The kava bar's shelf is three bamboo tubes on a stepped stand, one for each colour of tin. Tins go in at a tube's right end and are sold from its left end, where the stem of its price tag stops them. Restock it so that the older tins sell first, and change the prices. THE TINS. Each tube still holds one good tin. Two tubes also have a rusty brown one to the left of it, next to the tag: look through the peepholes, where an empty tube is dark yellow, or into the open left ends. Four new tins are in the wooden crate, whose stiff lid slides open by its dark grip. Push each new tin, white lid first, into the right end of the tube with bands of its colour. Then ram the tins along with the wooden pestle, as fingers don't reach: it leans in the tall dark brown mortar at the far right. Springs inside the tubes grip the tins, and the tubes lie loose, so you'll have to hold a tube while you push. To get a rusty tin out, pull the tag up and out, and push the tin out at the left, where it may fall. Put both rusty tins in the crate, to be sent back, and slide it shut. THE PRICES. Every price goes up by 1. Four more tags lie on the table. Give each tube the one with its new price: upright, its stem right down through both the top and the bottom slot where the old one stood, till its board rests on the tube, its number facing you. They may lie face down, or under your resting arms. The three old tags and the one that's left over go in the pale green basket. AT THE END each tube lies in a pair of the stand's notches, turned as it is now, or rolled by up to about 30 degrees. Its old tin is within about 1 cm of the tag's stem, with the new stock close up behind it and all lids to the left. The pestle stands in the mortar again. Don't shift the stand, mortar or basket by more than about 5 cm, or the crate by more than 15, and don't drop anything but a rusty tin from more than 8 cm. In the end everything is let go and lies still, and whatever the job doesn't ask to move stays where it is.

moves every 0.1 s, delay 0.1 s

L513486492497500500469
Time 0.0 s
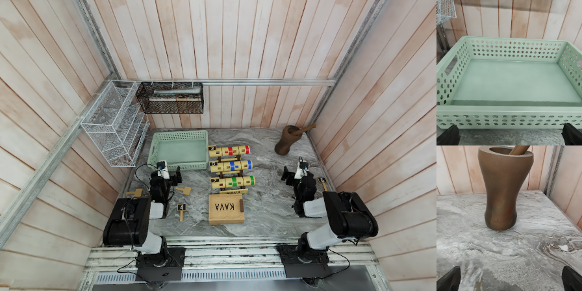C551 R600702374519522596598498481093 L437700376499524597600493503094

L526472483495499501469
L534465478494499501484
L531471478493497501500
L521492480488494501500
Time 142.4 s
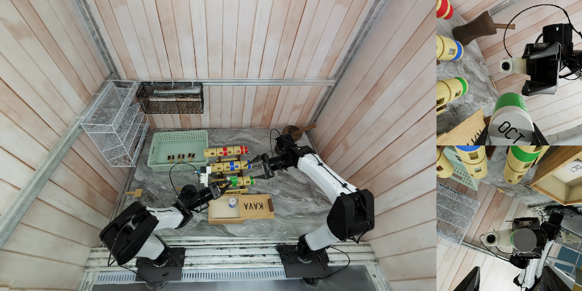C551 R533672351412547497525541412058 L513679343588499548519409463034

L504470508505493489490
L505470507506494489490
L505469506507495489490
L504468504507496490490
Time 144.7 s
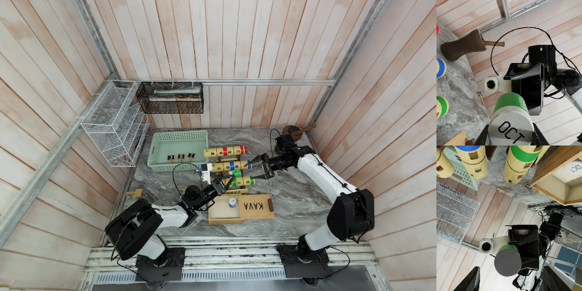C551 R533672351412547497525541412058 L515671346583487554511409460034

L500503501
L500503501
R491499499500499501500 L500503500
R482498497500498502500 L500503500
R479498496 L500502500
R482498498
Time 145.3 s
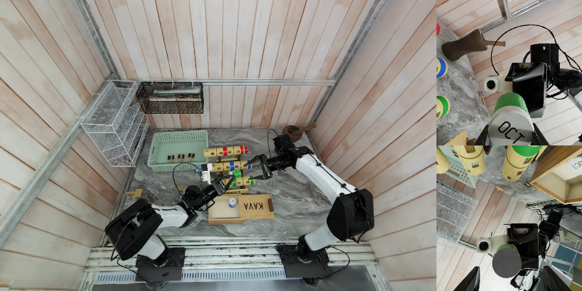C551 R530672350412547494527541413058 L516671346583488554512409461034

R487497501499502502500
R489496503
R490495502
R490495502
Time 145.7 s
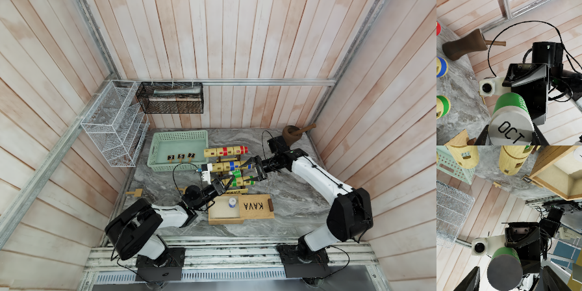C551 R525673349411545492528540413058 L516672346583488554512409461034

R491495501
R492495502502503500500
R495494503502503500500
R495493503503503500500
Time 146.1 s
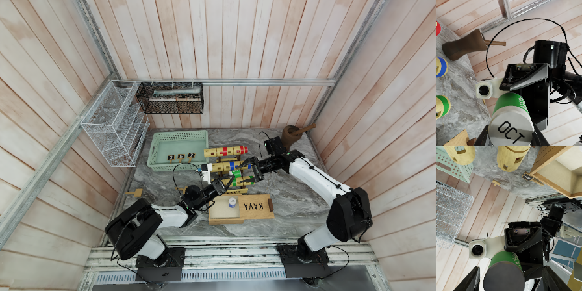C551 R521673348411545491528539412058 L516672346583488554512409461034

R494493502503503500500
R494493501503503500500
R497493502503503500500
R500492503503503500500
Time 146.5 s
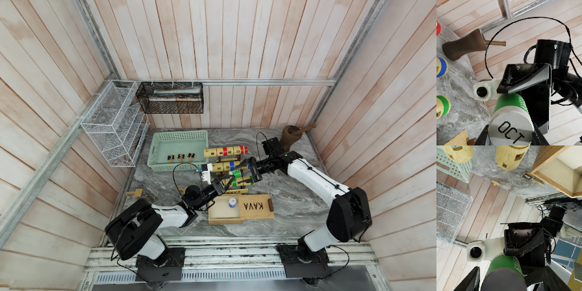C551 R519674347411545491528538412058 L516672346583488554512409461034

R501491504503503500500
R501491503503503500500
R501491503503503500500
R501492503503502501500
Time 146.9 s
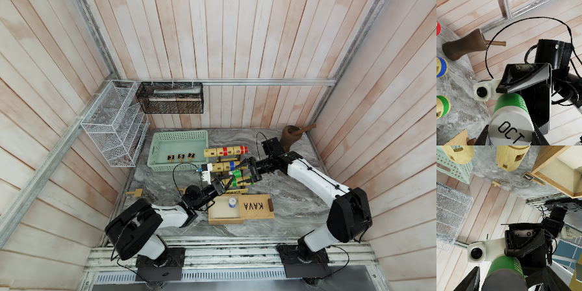C551 R519673348411545492527539412058 L516672346583488554512409461034

R500495502
R500499502
hold
hold
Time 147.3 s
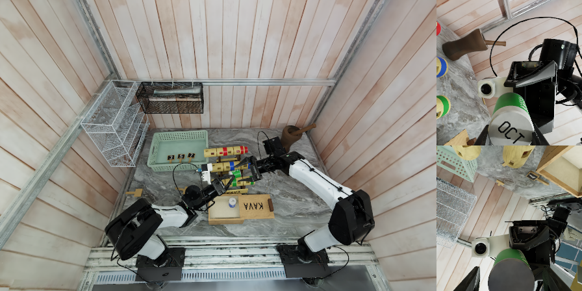C551 R519671348411545495526541412058 L516672346583488554512409461034

hold
hold
R500501500500500499465
R500501500500500499465
R501501500500500500482
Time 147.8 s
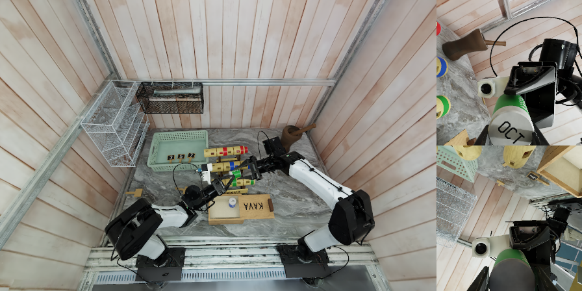C551 R519671348411545495526541412038 L516672346583488554512409461034

R500501500500500500489
R500501500500500500489
R500501500500500500489
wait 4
L500501500500500500529
L500500500500500500529
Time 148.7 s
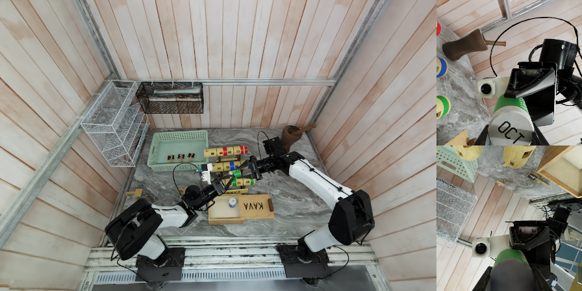C551 R519671348411545495526541412034 L516672346583488554512409461038

L500500500500500500519
R500497500
R500497500
R500497500
R514502503503501501490 L489500498
R528507505506503501490 L479500495
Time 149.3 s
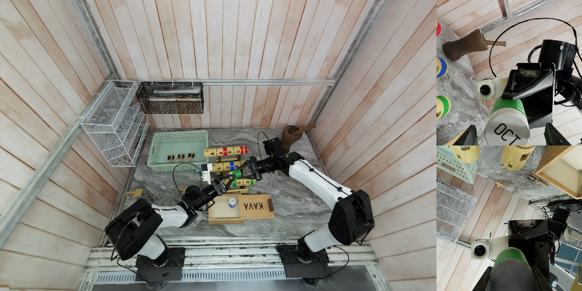C551 R519672348411545495526541412034 L515672346583488554512409461062

R539511506508504501490 L470500492
R530506503507502502490 L477502494
R528505500508500502490 L486508496500503505500
R530508499508499503490 L493515498501505511500
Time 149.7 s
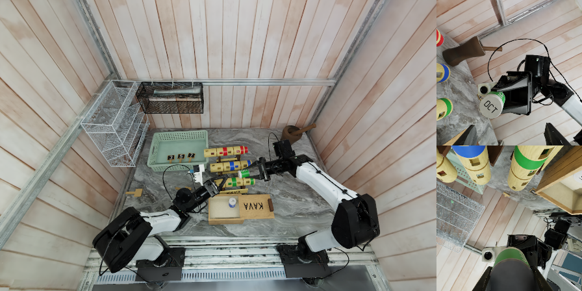C551 R530676352412547504520546414034 L508669344582484555511410458062

R536513499508500503490 L492520499502505515500
R539516501508501503490 L495521499504506517500
R536518501509500503490 L500522499505507518500
R534518500510500504490 L503524501505508519500
